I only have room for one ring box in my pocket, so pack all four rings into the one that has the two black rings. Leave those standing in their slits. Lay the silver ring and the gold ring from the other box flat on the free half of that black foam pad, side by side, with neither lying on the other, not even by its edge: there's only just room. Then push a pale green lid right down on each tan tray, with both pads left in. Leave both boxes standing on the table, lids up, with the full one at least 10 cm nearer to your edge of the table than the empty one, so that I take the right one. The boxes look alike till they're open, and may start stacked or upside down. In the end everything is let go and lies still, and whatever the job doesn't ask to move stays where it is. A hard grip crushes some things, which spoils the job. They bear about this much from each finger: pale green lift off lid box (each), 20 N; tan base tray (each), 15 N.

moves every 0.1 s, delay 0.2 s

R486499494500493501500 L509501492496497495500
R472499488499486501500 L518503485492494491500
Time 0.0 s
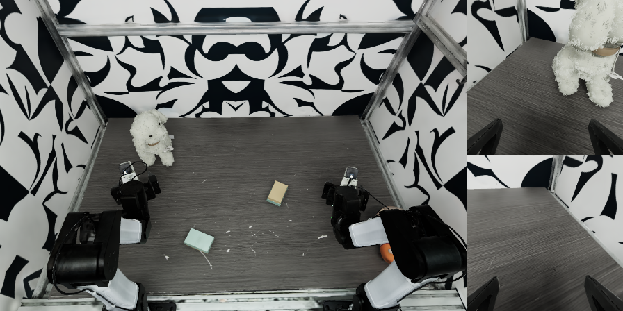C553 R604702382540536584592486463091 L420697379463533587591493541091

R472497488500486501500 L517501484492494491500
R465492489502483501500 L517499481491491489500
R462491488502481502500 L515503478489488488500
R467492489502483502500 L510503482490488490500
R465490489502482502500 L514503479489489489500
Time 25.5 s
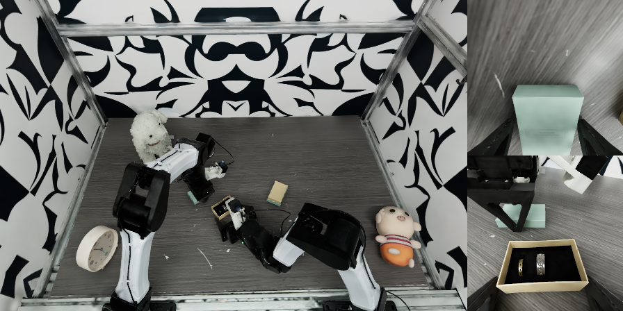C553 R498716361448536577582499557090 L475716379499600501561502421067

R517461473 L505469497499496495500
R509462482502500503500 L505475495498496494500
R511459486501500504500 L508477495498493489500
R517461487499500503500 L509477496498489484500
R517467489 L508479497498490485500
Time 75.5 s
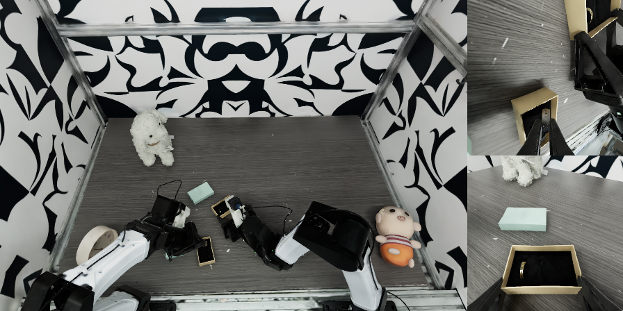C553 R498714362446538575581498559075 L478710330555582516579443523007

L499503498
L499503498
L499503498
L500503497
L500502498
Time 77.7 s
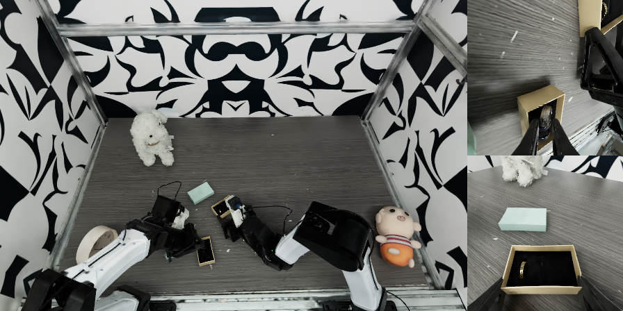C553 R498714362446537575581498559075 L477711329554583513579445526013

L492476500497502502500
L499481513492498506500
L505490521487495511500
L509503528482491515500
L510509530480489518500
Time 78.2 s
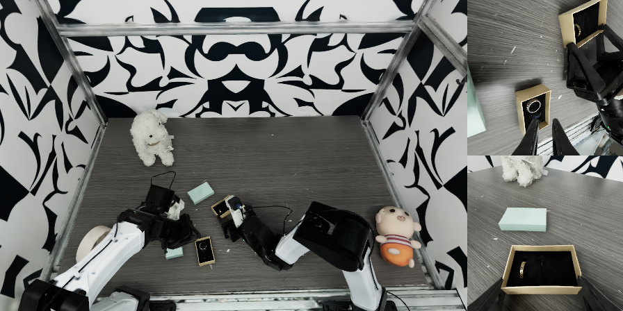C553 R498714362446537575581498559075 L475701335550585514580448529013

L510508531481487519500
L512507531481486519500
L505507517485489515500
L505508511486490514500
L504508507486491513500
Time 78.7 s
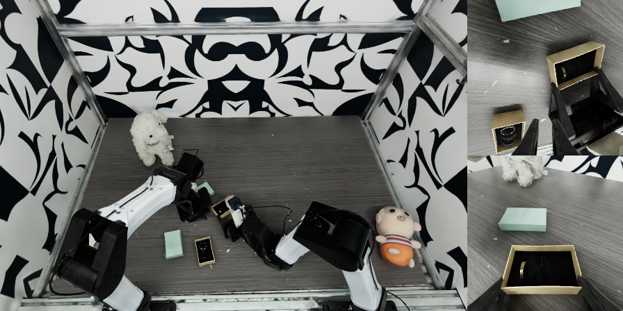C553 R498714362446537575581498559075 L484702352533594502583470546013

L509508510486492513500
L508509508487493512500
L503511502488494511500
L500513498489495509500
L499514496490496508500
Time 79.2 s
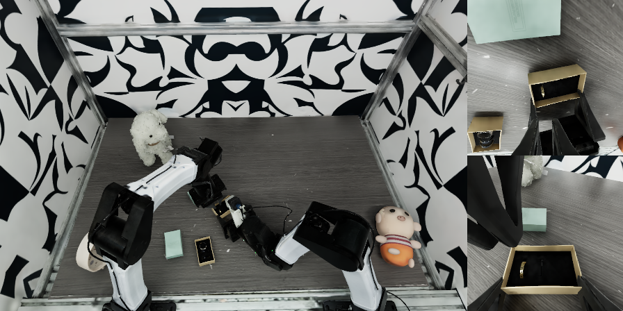C553 R498714362446537575581498559075 L489702359523597494581484556013

L499514495491497507500
L499513496492497507500
L500512497493498506500
L500512497493498506500
L499512496493498506500
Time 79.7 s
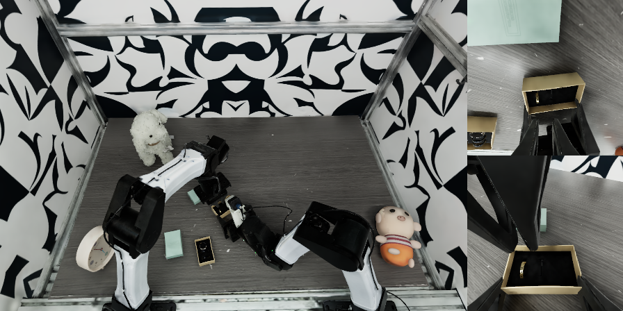C553 R498714362446537575581498559075 L491704361519598490580490559013

L497510494494499505500
L496509493494499505500
L495508492494500504500
L496508492495500504500
L496509492495500504500
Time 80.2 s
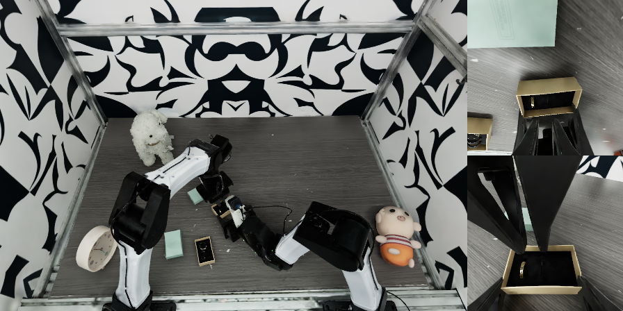C553 R498714362446537575581498559075 L492705362518598489579493561013

L495509492495500504500
L496508493495500504500
L497505495497500502500
L499501497
hold
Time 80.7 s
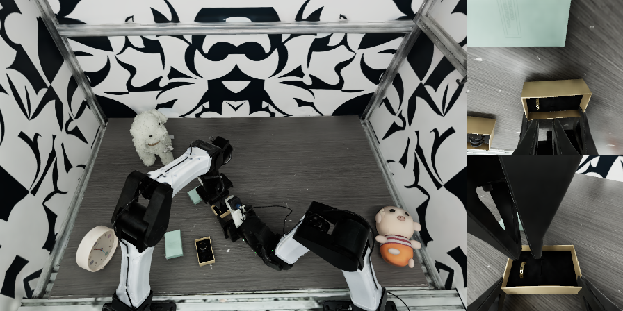C553 R498714362446537575581498559075 L491707360514598484579498561013

hold
L499504499499500501500
L498508499497500502500
L497511499497500502500
L498513499496500502500
L498512499497500502500
L498511499497500501500
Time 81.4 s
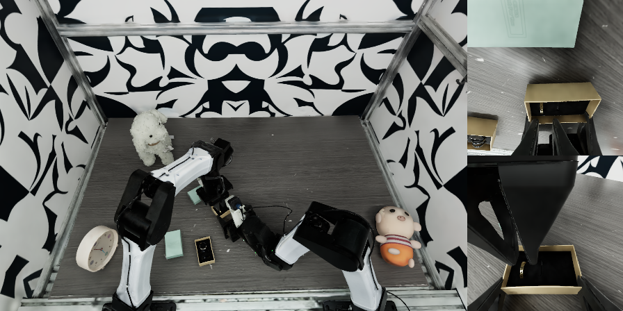C553 R498714362446537575581498559075 L490709360513598482579501561013

L498508500
L499507500
L499507500498500501500
L499506500
L499506500
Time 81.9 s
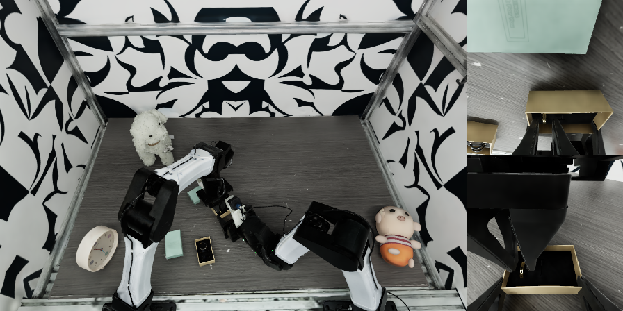C553 R498714362446537575581498559075 L490712359511597480579504561013

L499503500
hold
hold
hold
hold
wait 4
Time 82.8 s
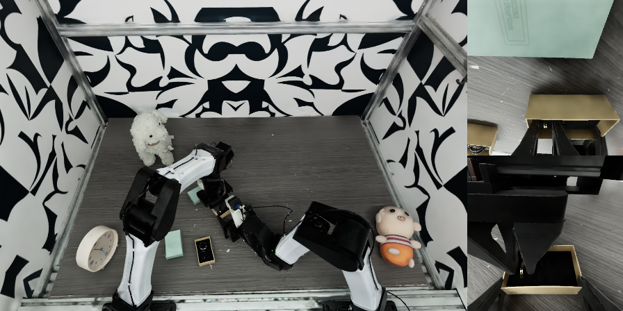C553 R498714362446537575581498559075 L490713359511597478579505561013

hold
L500500501500500500495
L500500500500500500495
L500500500500500500495
L500500500500500500495
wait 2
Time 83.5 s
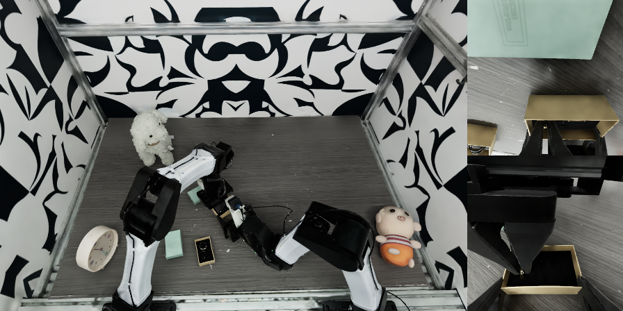C553 R498714362446537575581498559075 L490713359511597478579505561003

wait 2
L501495501502500499505
L501489502503500498500
L501484503505500497500
L502479504506500496500
L501466505505500497500
L500456505504500498500
R500501500500500500516 L499446504502500499500
R500501500500500500516 L496443499499500500500
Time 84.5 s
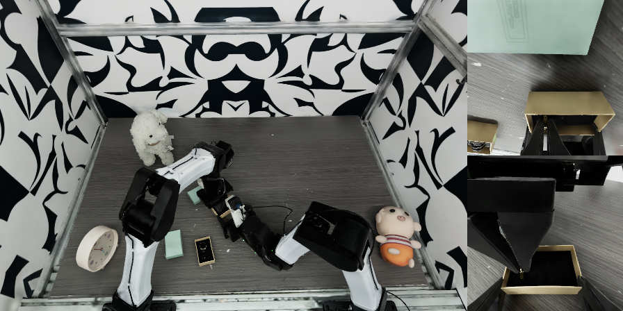C553 R498714362446537575581498559075 L491709360511597479579504561002

R506491492500500500510 L491455484498504506500
R512481484 L487470471498507512500
R514468482 L487484471498507511500
R510459484 L491487479500505507500
R520468489499505500500 L493489489501502503500
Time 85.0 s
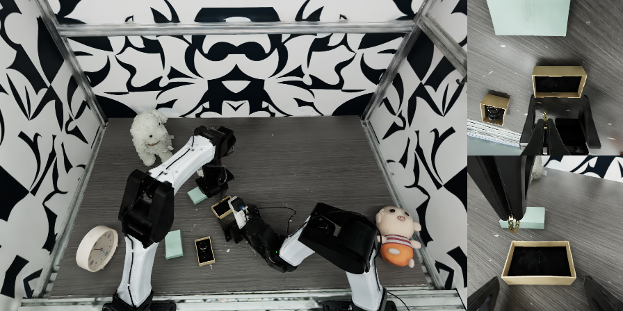C553 R501709358445537575580498559090 L490696358504597478581510558002

R534484490498509497500 L494490494
R537501493496511494500 L495491495
R541508494496512494500 L494493486503504505500
R543507494497513495500 L493496478503506509500
R547506493497514496500 L494500474503508511500
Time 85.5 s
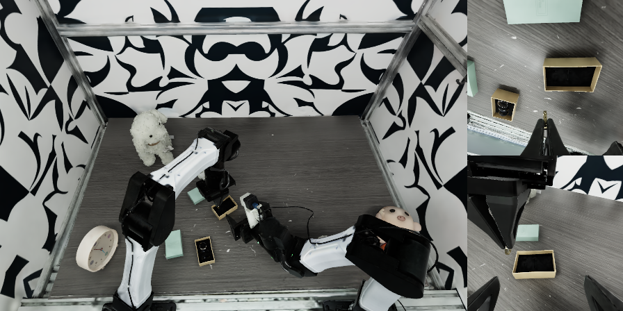C553 R510696355449534579584500554090 L489695356500597478582513556002

R549502495498515497500 L496504473503509513500
R550501496499516498500 L494507474503508514500
R550502496499516498500 L492506476504507514500
R549504496498516497500 L492505478505506513500
R546504497498515497500 L493503481505506512500
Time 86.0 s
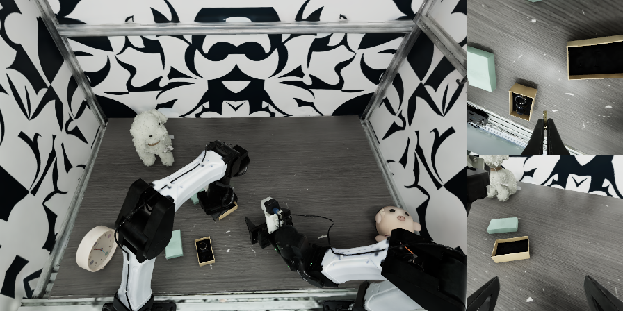C553 R525695351459534584590500544090 L488696345483597480586524546002

R541505498498514497500 L494503484505505511500
R536507498497512496500 L495503488505504509500
R530509498497510495500 L495502491504502507500
R521509499497507495500 L496504494504501505500
R515510499498506495500 L497506495504500504500
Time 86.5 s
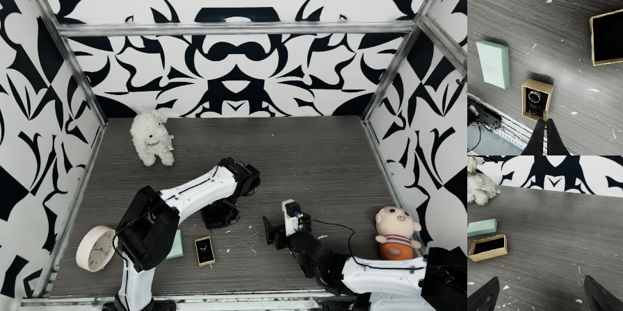C553 R539693350470534589595501531090 L487698337468594485586535538002

R511510500498504496500 L498508496503500503500
R509509500498504496500 L500508497503501502500
R508508501498503497500 L501508499503501502500
R507506501498503497500 L501509499503501502500
R506505501499503498500 L501509498503500502500
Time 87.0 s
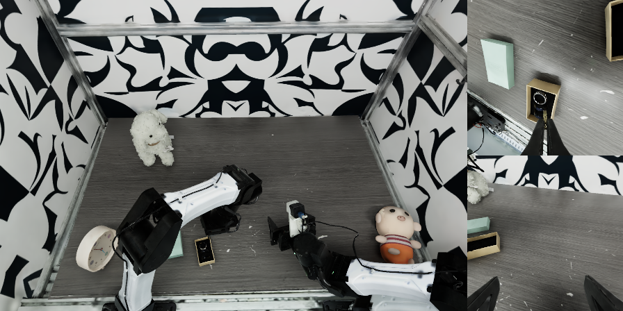C553 R542694349473535590596500529090 L485700334463592486584540536002

R504504500 L501508499503500502500
R502502500 L501505500
R501502500 L501504502
R500502500 L501503502
L501503501
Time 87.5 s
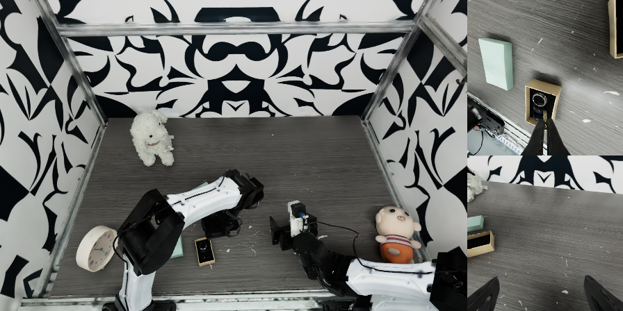C553 R544695350477536590597499526090 L485702333461591488584541535002

L501503501
L501503501
L500503500
L500502500
hold
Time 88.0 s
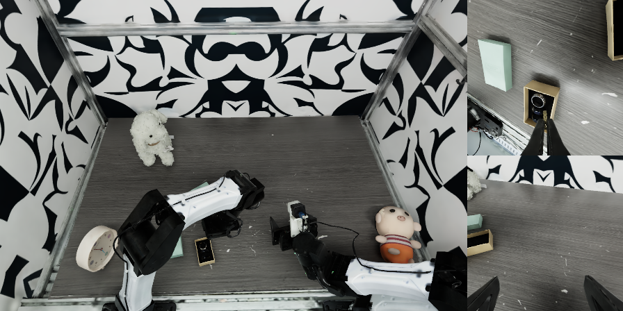C553 R544695350477536590597498526090 L486702333461591490584540537002

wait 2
L500506499498499501500
L499510499497499503500
L499513498496499504500
L499511499496499503500
L499509499497499503500
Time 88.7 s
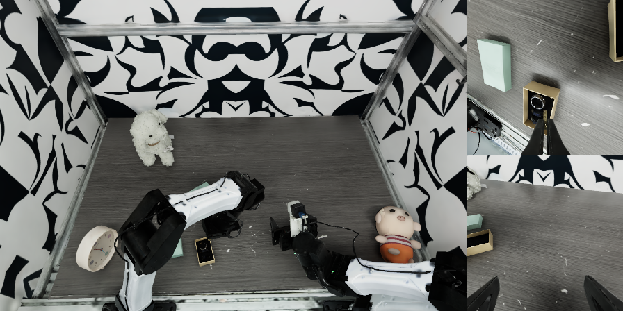C553 R544695350477536590597498526090 L485704333459590488583542537002

L499508499497499502500
L499510499496499503500
L499508499497499502500
L499507499497499502500
L500506499
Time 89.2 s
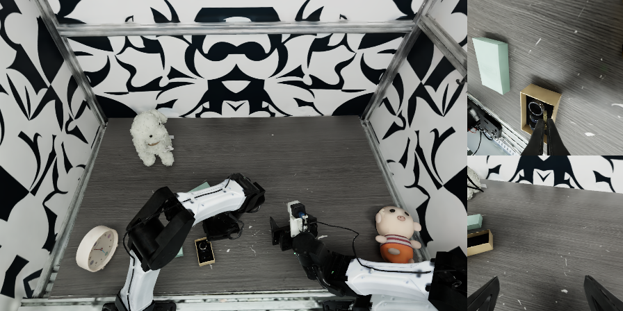C553 R544695350477536590597498526090 L485707333456589486581546535002

L500505499
L500505499
L499504499
L499503499
L499503498
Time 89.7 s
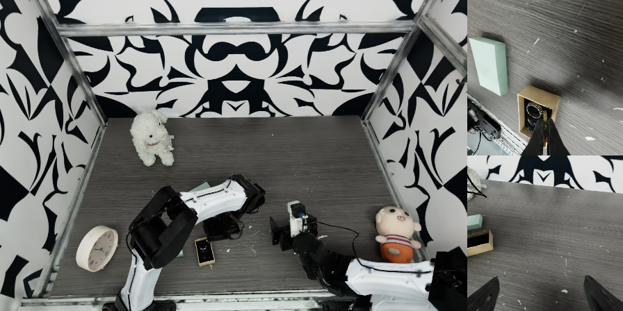C553 R544695350477536590597498526090 L485708333455588485581547535002

L499503499
hold
hold
hold
hold
hold
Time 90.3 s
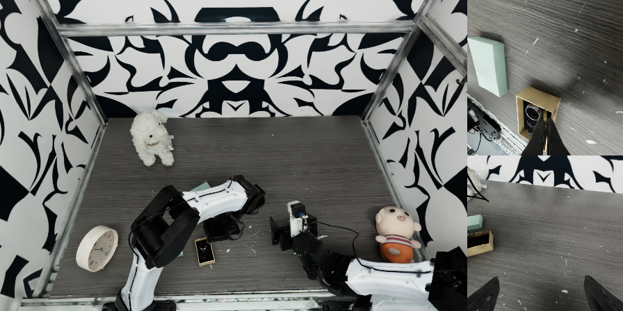C553 R544695350477536590597498526090 L485709333455588484580548535002

hold
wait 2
L498500498498501502500
L495501497497501503500
L493501498496501504500
L492501499496501504500
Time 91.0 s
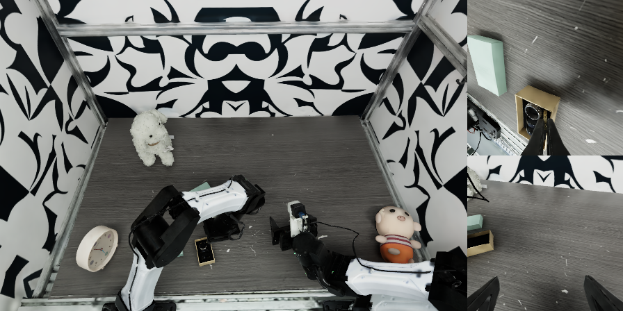C553 R544695350477536590597499526090 L485709332455588483580548535002

L491501500496501503500
L492500502497500502500
L493500502498500502500
L495500501
L496500501
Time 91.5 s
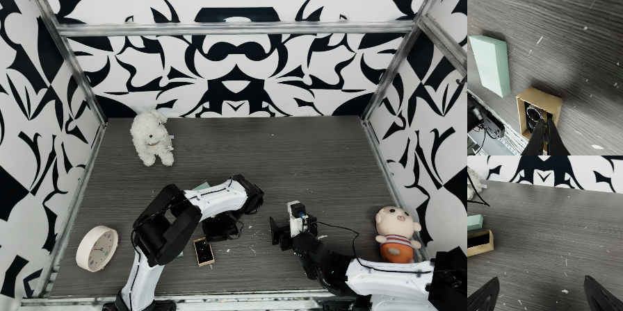C553 R544695350477536590597499526090 L483710332453586481579551534002

L497499501
L497499501
L497499501
L497499501
L498499501
L499500501
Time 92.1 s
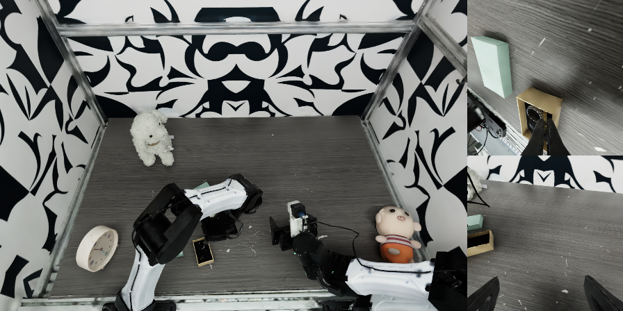C553 R544695350477536590597499526090 L482710332452585479579553533002

L499500501
hold
L499498501503498498500
L499496501506495496500
L499496501506495496500
L500496501505495496500
L503496503505496496500
L504496503505497496500
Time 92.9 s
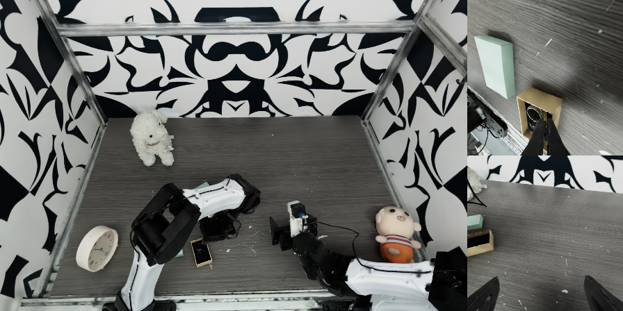C553 R544695350477536590597499526090 L481710332452585479578553534002

L504496502505498496500
L504496502504498496500
L504496502504498496500
L503497501503499497500
L502499500
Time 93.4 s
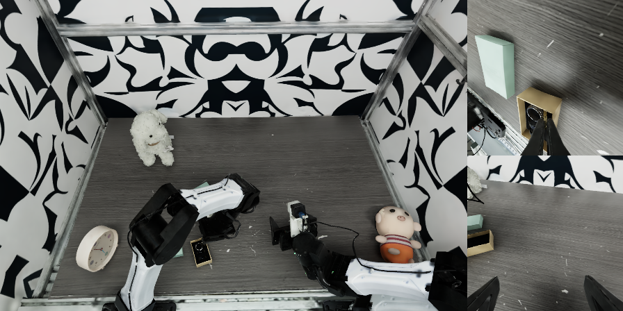C553 R544695350477536590597499526090 L481709332453586480578551537002

hold
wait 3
L498500498498497500500
L497500498498493500500
L495500497497492500500
L494500497496491501500
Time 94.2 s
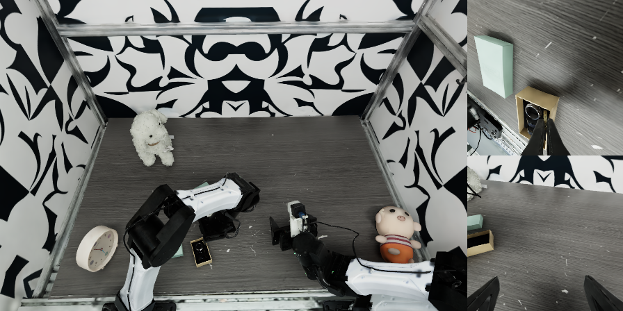C553 R544695350477536590597499526090 L482709333456588481578548540002

L493501496496492502500
L492501495495492502500
L492501494495494503500
L491501494494495504500
L493502494495496504500
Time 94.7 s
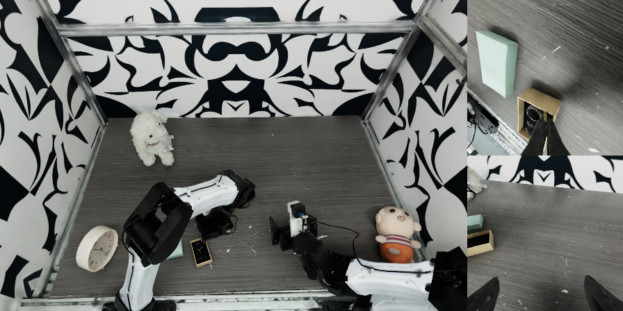C553 R544695350477536590597499526090 L480709333459588477575547547002

L494502494495497503500
L495502494495498503500
L495502494495499503500
L496502494495499503500
L496502494495499503500
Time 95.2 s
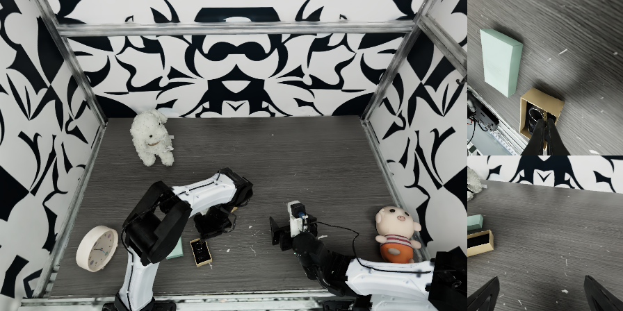C553 R544695350477536590597499526090 L479709333459588475573548549002

L496503495496499503500
L497502497497500502500
hold
hold
hold
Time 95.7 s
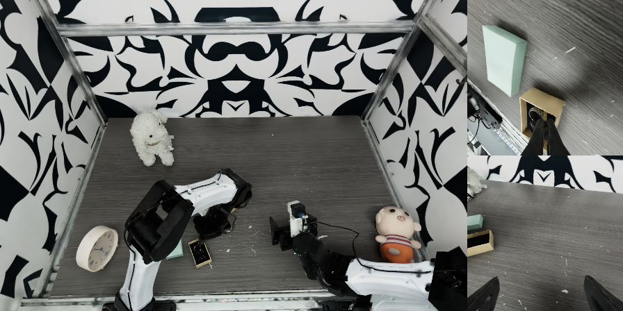C553 R544695350477536590597499526090 L478709332457586471571552547002

hold
hold
L500500501502492500500
L500499501503485501500
L499499501504478501500
L500499501503474500500
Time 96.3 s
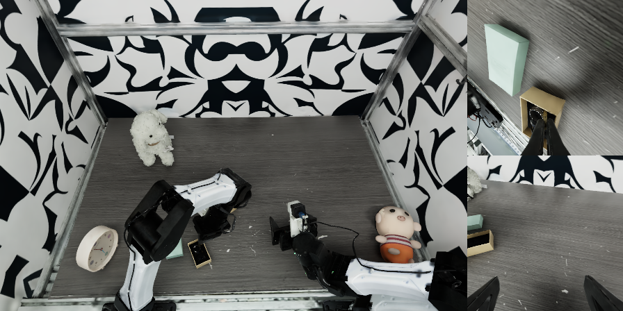C553 R544695350477536590597499526090 L478709332458585470570552549002

L501499501503472500500
L502499501502472500500
L503499500502473501500
L503499499501474501500
L503499498500477502500
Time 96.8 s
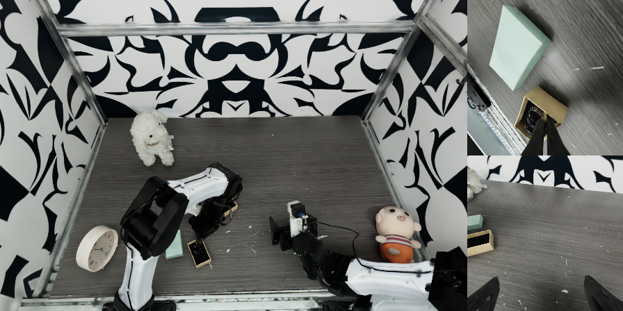C553 R544695350477536590597499526090 L476709331468586460550551570002

L502499498500481502500
L502500497499487502500
L502500496499492502500
L502500496499496502500
L502500497
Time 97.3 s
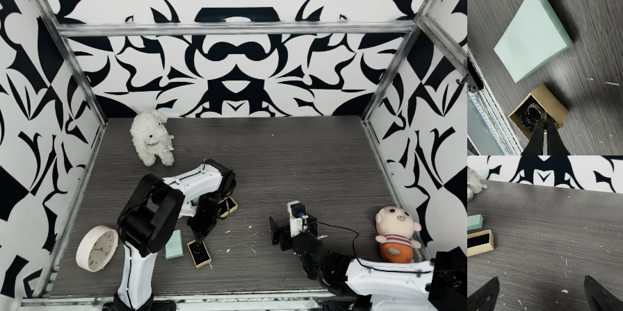C553 R544695350477536590597499526090 L476709331476585454532552579002

L501499498
L501499498
L501499498
L501499498
hold
hold
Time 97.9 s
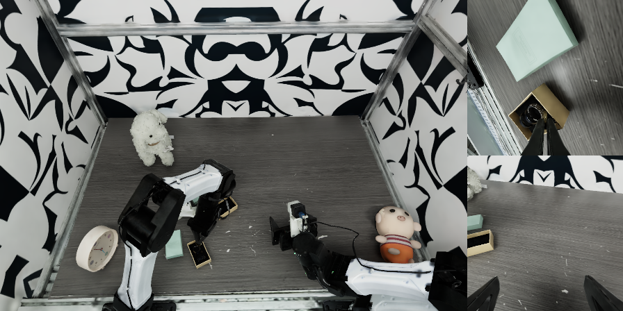C553 R544695350477536590597499526090 L476709330476585453529553580002

hold
hold
L501500500500500499514
L501500500500500499507
hold
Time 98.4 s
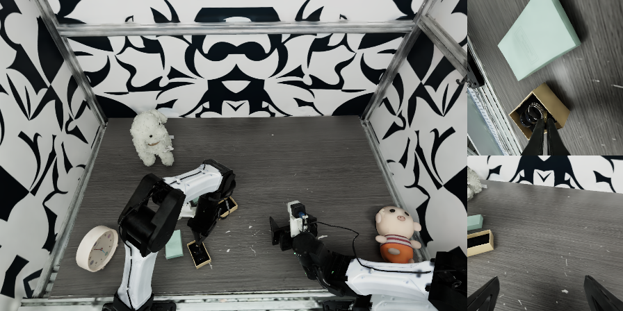C553 R544695350477536590597499526090 L476709330476584452528553580006

L501501502
L501501502
L501501502
L501501502
L502498504
L503495506
L504492507
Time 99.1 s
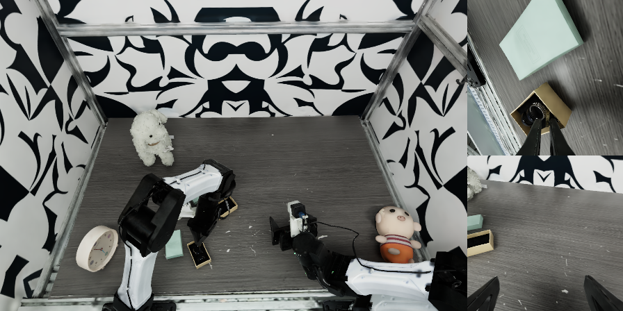C553 R544695350477536590597499526090 L476709330476584452528554580008

L503490506
L501490503500504500500
L499490502501508498500
L498490501504512496500
L498488502507516493500
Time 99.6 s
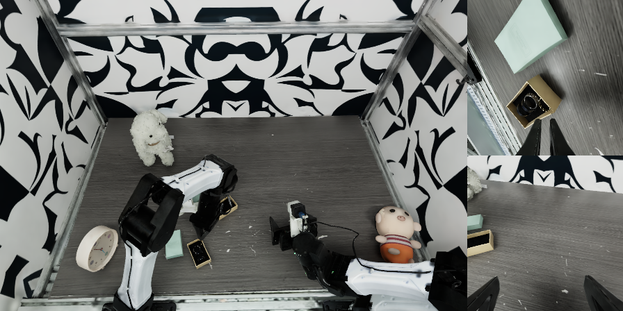C553 R544695350477536590597499526090 L478706333478586455530550581008

L499485503510519491500
L499485505512520490500
L500487507513521490500
L500489508513521490500
L500493508511516493500
